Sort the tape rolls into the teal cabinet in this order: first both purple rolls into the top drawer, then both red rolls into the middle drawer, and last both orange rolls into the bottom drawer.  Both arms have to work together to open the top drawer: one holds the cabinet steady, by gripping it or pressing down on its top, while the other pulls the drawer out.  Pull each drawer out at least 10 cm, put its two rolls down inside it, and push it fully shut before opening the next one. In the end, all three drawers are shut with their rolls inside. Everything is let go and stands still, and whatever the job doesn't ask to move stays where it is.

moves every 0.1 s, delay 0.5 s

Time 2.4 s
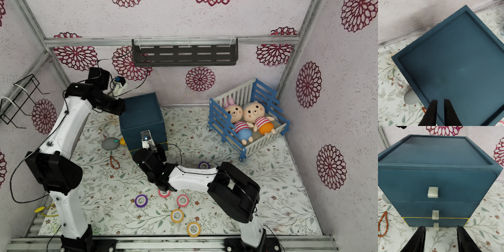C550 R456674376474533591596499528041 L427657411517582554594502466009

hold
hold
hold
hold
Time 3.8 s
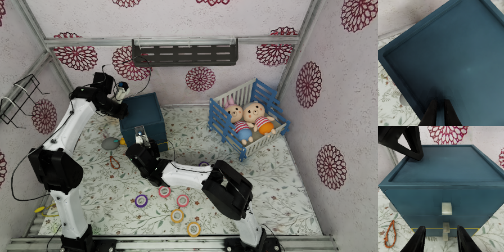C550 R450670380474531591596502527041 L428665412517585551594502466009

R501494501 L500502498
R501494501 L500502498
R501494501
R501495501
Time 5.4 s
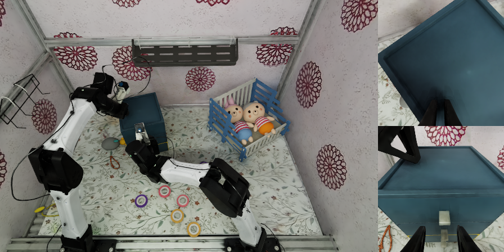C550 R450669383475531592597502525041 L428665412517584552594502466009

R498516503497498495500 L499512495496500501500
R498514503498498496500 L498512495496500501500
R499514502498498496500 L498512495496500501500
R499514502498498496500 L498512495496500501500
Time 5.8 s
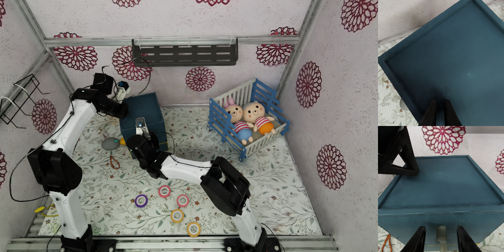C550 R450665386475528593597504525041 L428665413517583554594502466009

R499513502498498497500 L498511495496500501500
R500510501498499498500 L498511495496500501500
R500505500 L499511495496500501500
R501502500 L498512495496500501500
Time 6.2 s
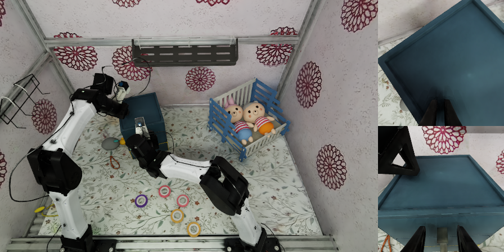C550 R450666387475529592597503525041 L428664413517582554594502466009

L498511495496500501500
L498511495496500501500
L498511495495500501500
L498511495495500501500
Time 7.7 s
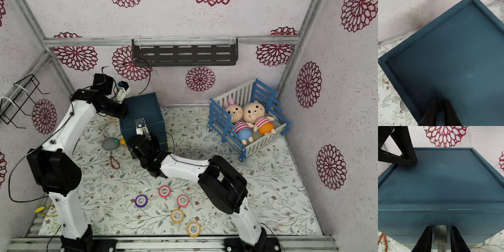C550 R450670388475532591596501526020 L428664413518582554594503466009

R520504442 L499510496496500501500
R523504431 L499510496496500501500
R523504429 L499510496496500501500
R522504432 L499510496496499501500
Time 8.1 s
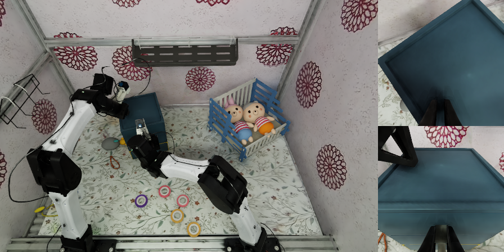C550 R450670387474531592596501527015 L428664413518582554594503466009

R522504433 L499510496496499500500
R518503446 L499510496496499500500
R515503459 L499510496496500501500
R510503476 L499510496496500501500
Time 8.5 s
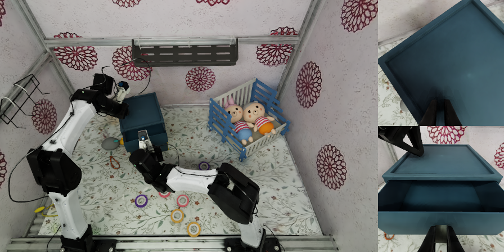C550 R455670371473530592596501528015 L428664413518582554594503466009

R507502485 L499510496496500501500
R506502490 L499510496496499500500
R506502492 L499510496496499500500
R506502492 L499510496496499500500
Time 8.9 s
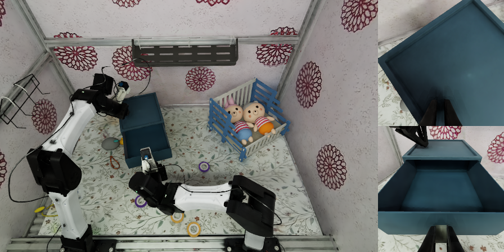C550 R460670353474530592596501527015 L428664413518582554594503466009

R506502492 L499510496496500501500
R505503494 L499510496496500501500
R504502497 L499510496496500501500
R503502499 L499510496496499500500
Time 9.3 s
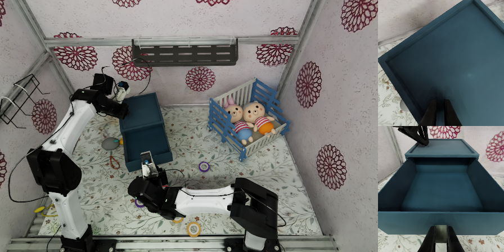C550 R460670350474530592596501527015 L428664413518582554594503466009

R503502500 L499510496496499500500
R503502501 L499510496496499500500
R503502501 L499510496496500501500
R502502501 L499510496496500501500
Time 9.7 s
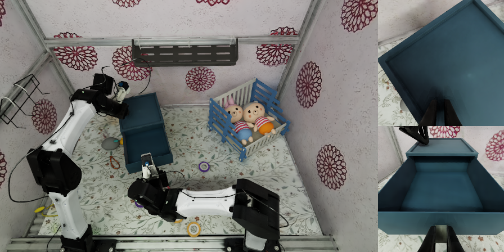C550 R461670349474531592596501527015 L428664413518582554594503466009

R502502501 L499510496496500501500
R502502502 L499510496496499500500
R502502502 L499510496496499500500
R502502501 L499510496496499500500
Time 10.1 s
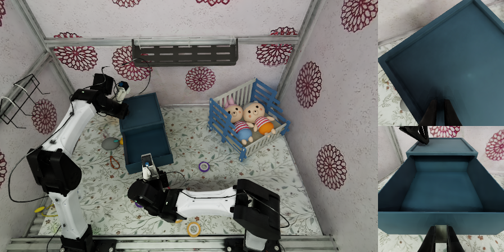C550 R461670348474531592596501527015 L428664413518582554594503466009

R501502500 L499510496496500501500
L499510496496500501500
L499510496496500501500
L499510496496499500500
R500501500500500499521 L499501496496499500500
R500502501500500499521 L499492496496499501500
R502499492501500500518 L499480485497501501500
R499490483502500504500 L500468475
R503485470499499504508 L501466455501505499507
R505480458497497504506 L502463439503508498507
R517482468494496503507 L503461423507511497512
R527490483493496502500 L506460419510512496508
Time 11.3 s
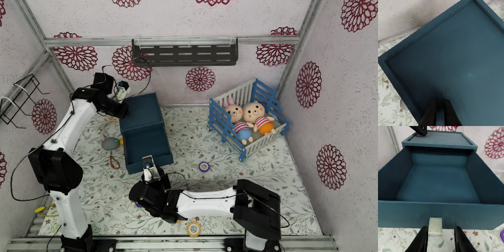C550 R463673347476534591596496527035 L428665413517584552594502466009

R543509505488493499509 L509461420512514496512
R551525519484489496507 L509463423513514495508
R555533529480485495512 L509467424512514495512
R548533530479480495509 L508470422511514495508
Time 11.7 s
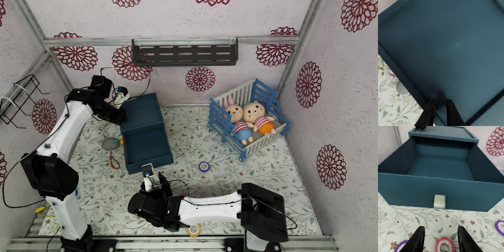C550 R465673338475537589595493530043 L428664398518588543592500462017

R541533529479475495512 L508472420510514495512
R536533529479471495508 L507475419509514495508
R530532532480469496512 L507484424507513496510
R525530536481467497508 L507493430506511496506
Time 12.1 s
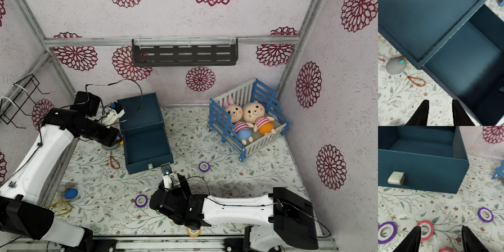C550 R484679341477549584595491531054 L430658370525587542587499450032

R511525538484467498509 L508509447505509496508
R500513543489469501505 L507520463505505496505
R487497540496473504505 L508538486506504496510
R484492534500478505500 L513547504509504494508
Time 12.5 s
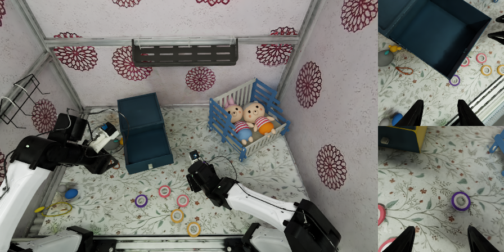C550 R509693355479572566592491539070 L433652343534584542578500438046

R483489521503484505500 L518555522511505493512
R485488514504488505500 L523553532514508490508
R486487510505491505500 L527549538516511488511
R487486512505493506500 L530546541518513486507
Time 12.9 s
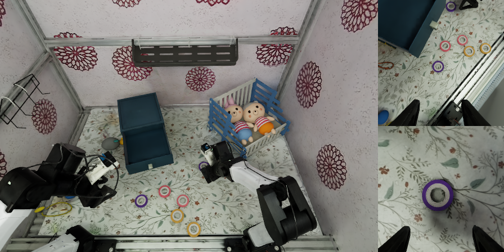C550 R521707367476588541584497555080 L436660322540585534567498426056

R487486514506494506500 L530535540519513486508
R487486515506495506500 L530526540519512486505
R489487514506496505500 L527508538519509486505
R492491511504498504500 L525498536519507487500
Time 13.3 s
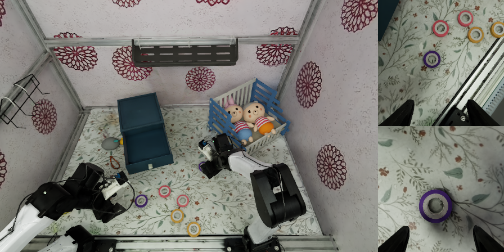C550 R520708370472589535577500564081 L437688321539588526563496422070

R496495506503499502500 L520486531518505488500
R498498503 L517480527516503489500
L513479522513501491500
L511481518511501492500
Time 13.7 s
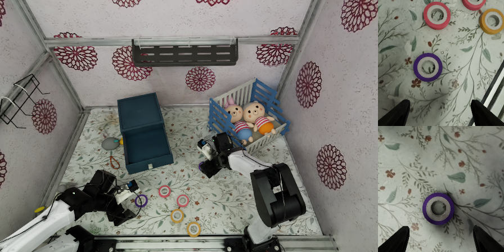C550 R518706371468588535574501567081 L441709325544587521554493416080

L509482516510500493500
L509483515509500493500
L507484513508500494500
L505488510506500496500
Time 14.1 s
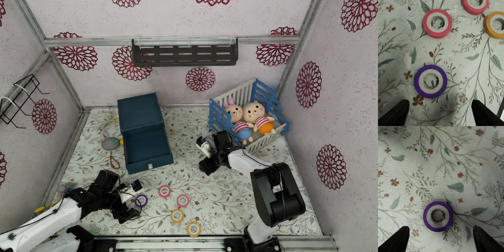C550 R517704373465586537573500568081 L444712329548584524550496413082

L503492506504500498500
L502495504
L501496502
L501497502
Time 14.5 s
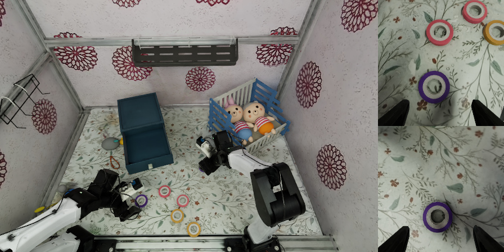C550 R517704373465586537573500568081 L446710331551581528550498413082

R502501500 L501498501
R501501500 L501498501
hold
hold
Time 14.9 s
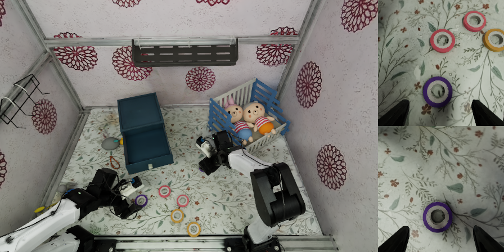C550 R517704373465586537573500568081 L446708333553579531550500413082

hold
hold
hold
hold
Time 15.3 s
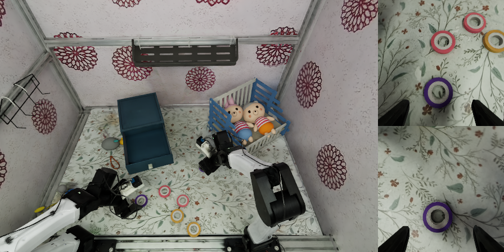C550 R517704373465586537573500568081 L447707333554578531550501413082

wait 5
L501508501
L503515503
L505525504
L506532503
L505529502
L504520503
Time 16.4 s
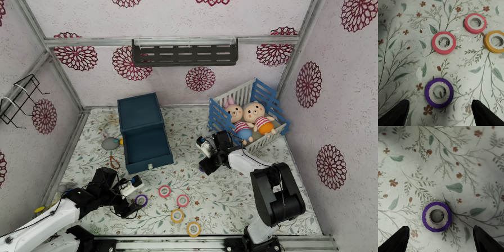C550 R517704373465586538573500568081 L447707333553578532550501413082

L504513504504500498500
L502512502503500498500
L501513500
L500514498
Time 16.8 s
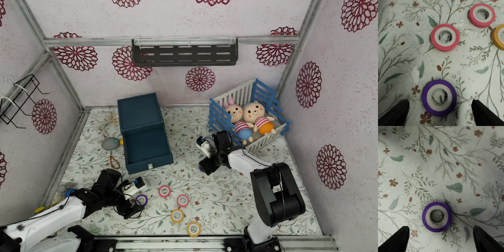C550 R517704373465586538573500568081 L447714334552580530550500413082

L500510498
L499508497
L498508495
L498508494
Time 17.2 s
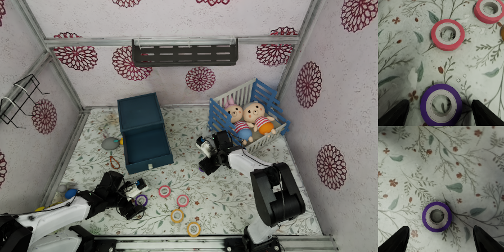C550 R517704373465586538573500568081 L448718335553579532550501414082

L498508494
L498508494
L497508493498501501462
L497508493497501501462
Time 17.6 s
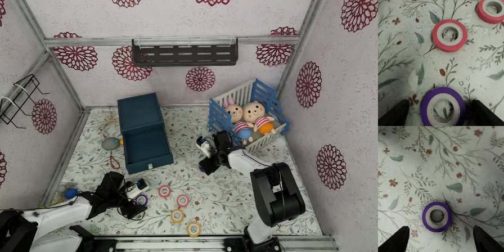C550 R517704373465586538573500568081 L449719336553578533550502414082

L496508493497501502479
L496507493497501502489
L496498492497501502489
L496489492497500502489
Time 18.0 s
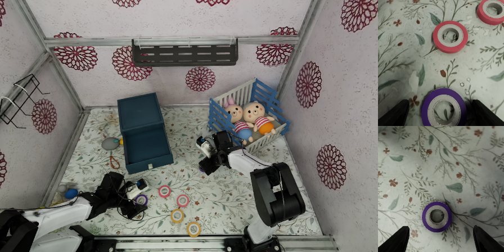C550 R517704373465586538573500568081 L449719337554577534551503414073

L495466491497500502490
L495444493
L491423490499498502490
L484420480497497504490
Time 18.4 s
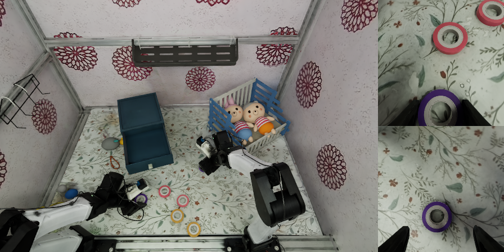C550 R517704373465586538573500568082 L449719337555576534550503414055

L475425468492495507490
L471430462490495508490
L472434465489494508490
L474435470490495508490
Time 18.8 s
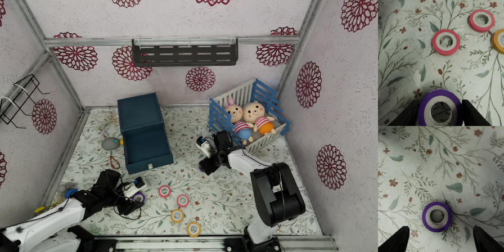C550 R517704373465586538573500568082 L448708335555576535551503414055

L483446487492495507490
L491455501493495506490
L504474527493495506490
L513480546495494505490
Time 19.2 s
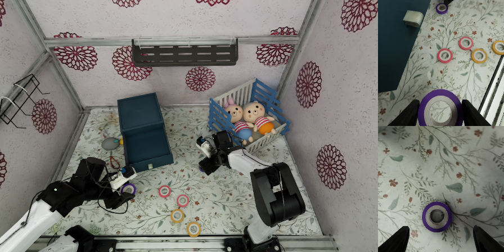C550 R517704373465586538573500568082 L444680331552576538554505416055

L523487564498493504490
L528489573501493502490
L531489578503493501490
L532484580505494500490
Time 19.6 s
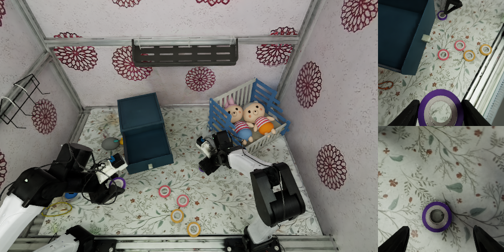C550 R517704373465586538573500568082 L442661329548581535556503417055

L529483572506494500490
L525486562505495500490
L516487543504495500490
L510487531504496500490
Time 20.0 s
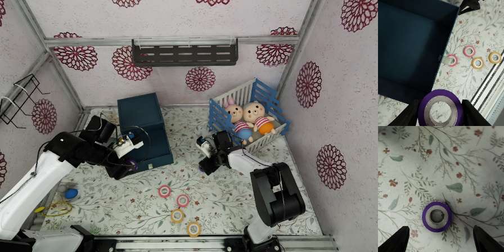C550 R517704373465586538573500568082 L449663348539588528560499420055

L503489515503497500490
L500490506
L498491502
L498491502
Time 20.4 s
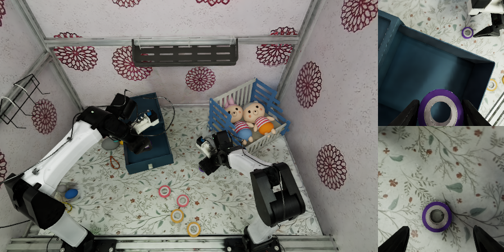C550 R517704373465586538573500568082 L459662371536588531564501423055

L499491503
L499491503
L499492502
L499495501
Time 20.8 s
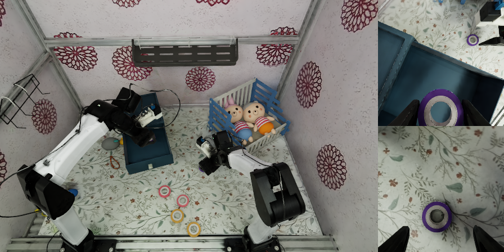C550 R517704373465586538573500568082 L461661376535588533565502424055

L500498500
L500498500
L500498500
hold
